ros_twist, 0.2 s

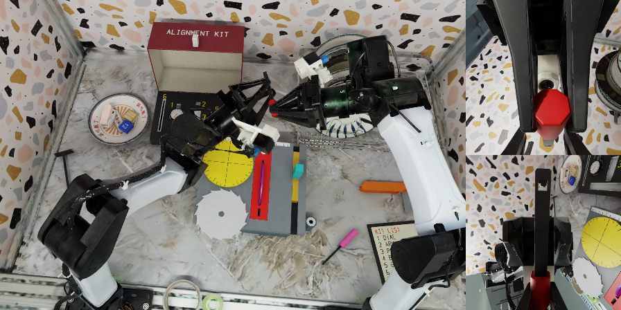R 365 -42 328, -1 93 -37, 5 -37 -93, 16. L 415 -20 326, 58 -75 33, 6 -36 -93, 36. Camera -7 22 887, 43 2 -90, 8 -100 1

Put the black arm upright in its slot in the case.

right_twist: {linear: {x: 0.000, y: 0.000, z: 0.000}, angular: {x: 0.00, y: 0.00, z: 0.00}}
right_gripper: {position: 0.000}
left_twist: {linear: {x: 0.001, y: 0.000, z: -0.002}, angular: {x: 0.00, y: 0.00, z: 0.00}}
left_gripper: {position: 0.000}
